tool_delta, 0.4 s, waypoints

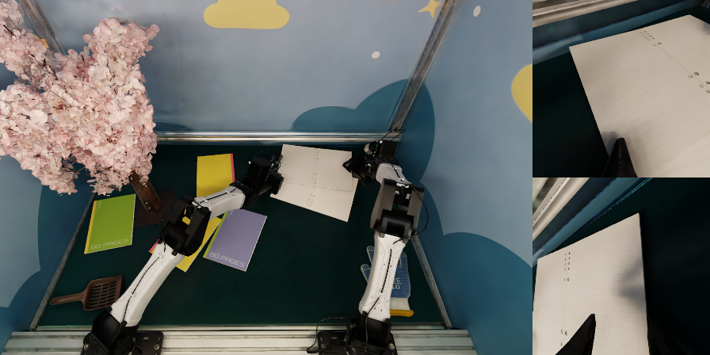R 336 854 746, -33 68 66, 79 58 -19, 49. L 53 868 716, 52 48 71, 81 -1 -59, 0. Camera 885, 0 78 63, 100 -1 0

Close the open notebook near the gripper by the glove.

R503463484510497504494 L471506504499491500500
